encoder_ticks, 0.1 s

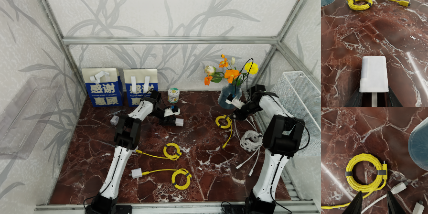R joints -13 127 107 -57 -24 -57, 485 -345 73, 28 35 -89, 73 -68 -4, 37. L joints -19 154 131 -52 54 71, 476 -6 20, -13 -81 -57, -99 15 1, 35. Camera -111 84 875, 63 -1 -77, 0 -100 1
1902,3497,3271,1397,1774,1400,37,1833,3805,3540,1460,2664,2857,35

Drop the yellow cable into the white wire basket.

1894,3514,3261,1418,1838,1453,38,1833,3805,3540,1460,2664,2857,0
